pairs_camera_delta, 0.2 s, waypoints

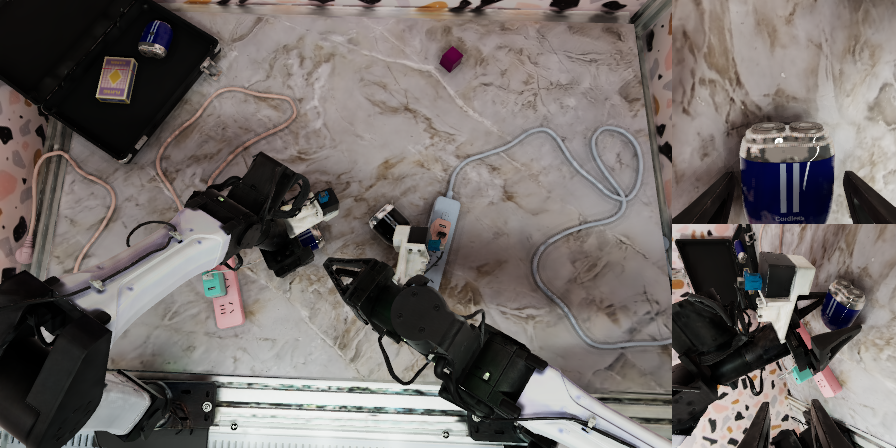R 1 66 606, -71 -40 59, 33 54 77, 28. L -68 30 760, 37 18 91, 45 82 -35, 77. Camera 769, -1 -23 -97

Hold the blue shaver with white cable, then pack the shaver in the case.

R: position x=+0 y=+0 z=+0 rotation rx=-0.1 ry=-0.1 rz=+0.0 grip=+1 | L: position x=+1 y=-2 z=+0 rotation rx=+0.7 ry=+0.0 rz=+0.1 grip=+1
